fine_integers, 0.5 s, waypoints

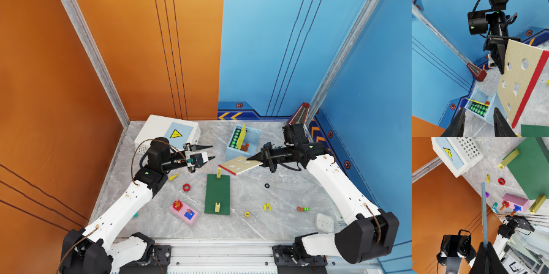R 282 -109 272, 17 84 -52, -64 -30 -70, 5. L 271 48 338, 33 -94 -8, -74 -21 -64, 36. Camera -127 61 900, 64 0 -77, 0 -100 0
28166,-10915,27193,-19540,8320,2418,492,27137,4818,33840,11766,-17026,18498,3591

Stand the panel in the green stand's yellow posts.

27101,-11133,29542,-17426,7539,4121,0,25671,2821,35806,10042,-18060,17918,3604
